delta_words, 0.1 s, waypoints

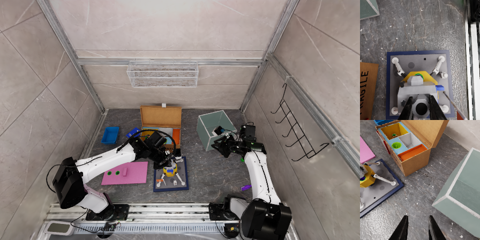R 192 682 411, -61 62 49, 61 -2 79, 26. L -49 747 331, 53 85 2, 6 -1 -100, 19. Camera 905, 1 76 65, 100 -1 0

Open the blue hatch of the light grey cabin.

R left 30 up 80 away 20 tipaway 7 ccw 5 tipleft 10 open 1 L up 40 away 5 tipaway 0 close 19
